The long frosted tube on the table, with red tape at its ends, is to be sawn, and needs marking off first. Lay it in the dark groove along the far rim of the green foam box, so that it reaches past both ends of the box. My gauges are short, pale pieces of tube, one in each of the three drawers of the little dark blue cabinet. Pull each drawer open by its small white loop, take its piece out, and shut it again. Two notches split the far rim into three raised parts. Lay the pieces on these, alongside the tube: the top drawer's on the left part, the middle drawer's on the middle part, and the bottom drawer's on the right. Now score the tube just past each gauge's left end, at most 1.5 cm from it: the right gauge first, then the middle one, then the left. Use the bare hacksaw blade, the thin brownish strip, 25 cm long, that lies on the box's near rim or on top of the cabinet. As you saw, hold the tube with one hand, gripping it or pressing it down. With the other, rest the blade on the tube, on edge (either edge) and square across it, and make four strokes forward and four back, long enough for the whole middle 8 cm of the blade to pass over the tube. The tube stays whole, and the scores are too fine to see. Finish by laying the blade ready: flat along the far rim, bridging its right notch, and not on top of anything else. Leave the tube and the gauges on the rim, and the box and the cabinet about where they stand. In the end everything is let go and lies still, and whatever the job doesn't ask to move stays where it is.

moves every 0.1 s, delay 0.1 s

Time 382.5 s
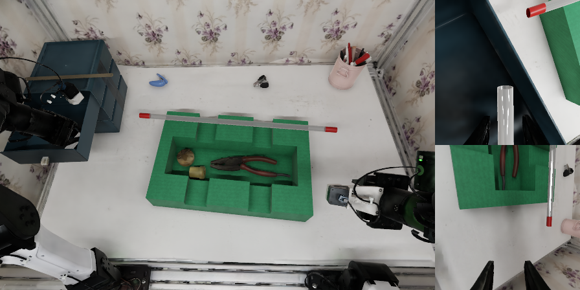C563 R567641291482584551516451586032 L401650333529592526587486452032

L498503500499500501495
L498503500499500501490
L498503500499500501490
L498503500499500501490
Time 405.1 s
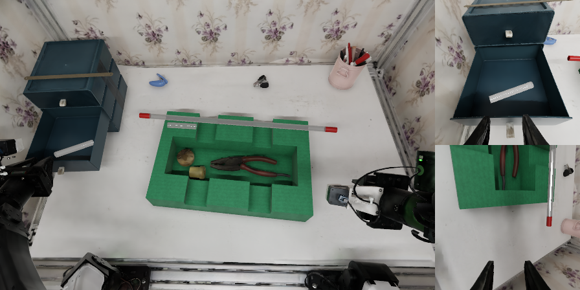C563 R567641291482584551516451586032 L386644314495548588600506502032

L504521506469496493500
L499517510471495496500
L496515511473494498500
L494514509476494499500
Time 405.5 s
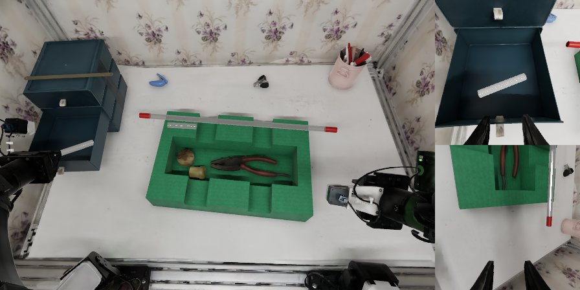C563 R567641291482584551516451586032 L389646319500569572600501499032

L493513506480494499500
L494511501485494499500
L495509500487494500500
L497507502488495500500
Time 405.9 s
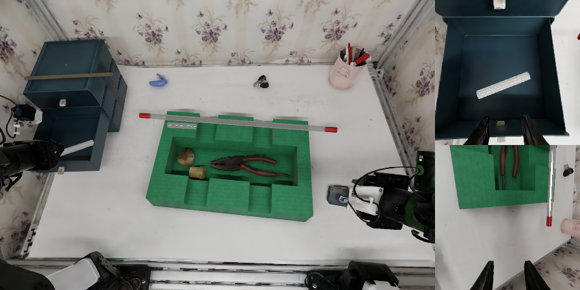C563 R567641291482584551516451586032 L388648322500581558600500501032

L497506505489496500500
L496506506489496500500
L496507505489496500500
L496507504490496500500
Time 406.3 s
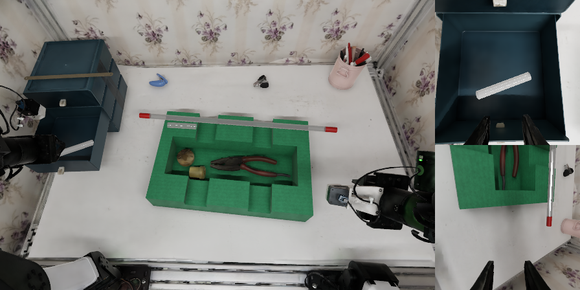C563 R567641291482584551516451586032 L388648325499585553600500501032

L497506501492497500500
L497506498494497500500
L498505497495497501500
L498505498496497501500
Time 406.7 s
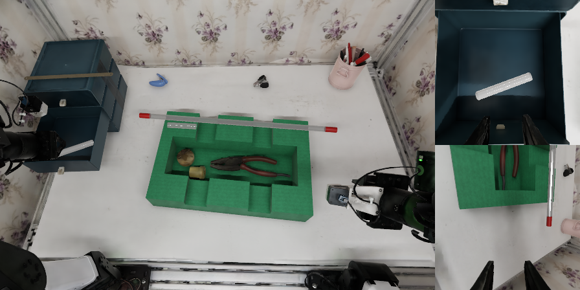C563 R567641291482584551516451586032 L388649325499588548600500501032

L497504499497497501500
L497503500498498501500
L498502500
hold
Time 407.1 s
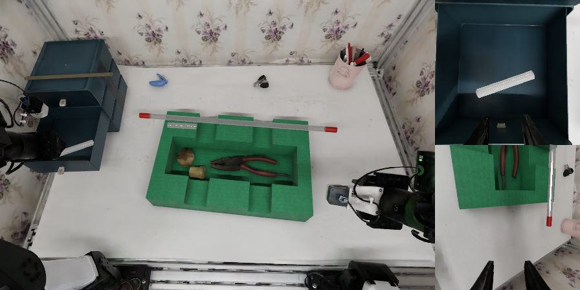C563 R567641291482584551516451586032 L387650325498589546600501503032

hold
hold
hold
L502500503500508501500
L504501506499516502500
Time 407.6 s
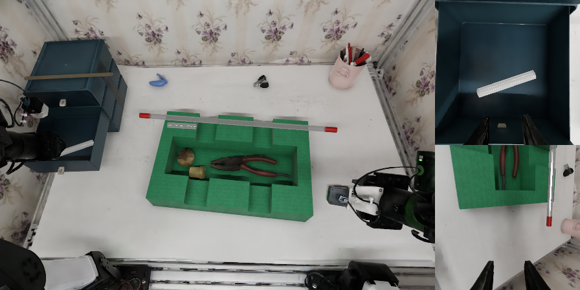C563 R567641291482584551516451586032 L387650325497589545600501503032

L506501508499524503500
L509502508499528504500
L511502507499530504500
L512502507500531504500
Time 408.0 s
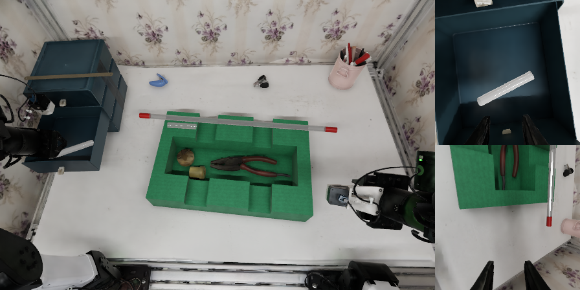C563 R567641291482584551516451586032 L387650328503590544598506482032

L513502507500532503500
L514503506499532503500
L514502506499533503500
L514502506499533503500
